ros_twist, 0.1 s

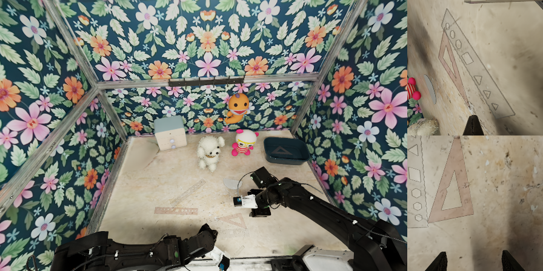R 211 -156 72, 7 30 -95, 100 1 8, 54. L 127 5 45, 45 -59 -67, -48 47 -74, 0. Camera -47 37 824, 69 0 -73, -3 -100 -3

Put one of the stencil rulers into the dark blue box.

right_twist: {linear: {x: -0.070, y: 0.066, z: -0.019}, angular: {x: 0.13, y: 0.07, z: 0.00}}
right_gripper: {position: 0.053}
left_twist: {linear: {x: 0.000, y: 0.000, z: 0.000}, angular: {x: 0.00, y: 0.00, z: 0.00}}
left_gripper: {position: 0.000}
